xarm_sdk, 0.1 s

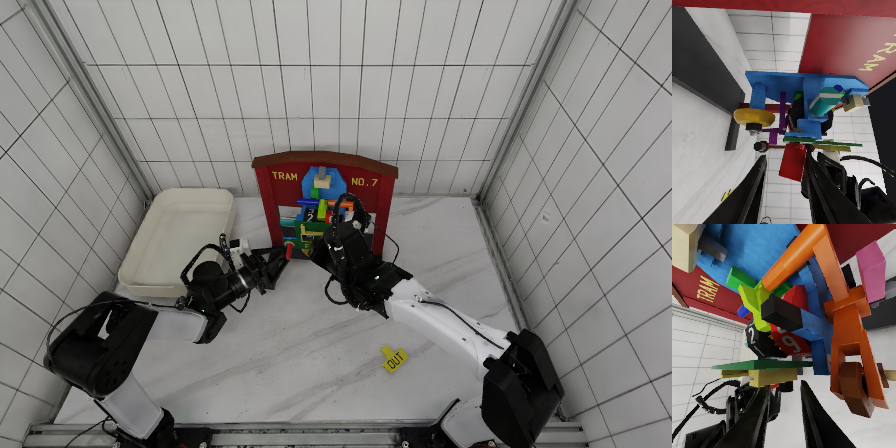R 360 -32 233, 76 42 -50, -8 -70 -71, 29. L 371 64 179, 63 -78 1, 3 4 100, 40. Camera -120 -62 880, 64 0 -76, 0 -100 0
right.set_servo_cartesian([359.7, -31.6, 233.3, -125.3, -30.0, -41.7])
right.set_gripper_position(268)
left.set_servo_cartesian([370.9, 64.2, 178.6, 89.2, 2.5, 39.1])
left.set_gripper_position(366)

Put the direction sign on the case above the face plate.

right.set_servo_cartesian([334.9, -40.8, 243.8, -126.3, -30.4, -40.7])
right.set_gripper_position(274)
left.set_servo_cartesian([355.5, 84.8, 187.8, 88.2, 1.3, 39.2])
left.set_gripper_position(374)
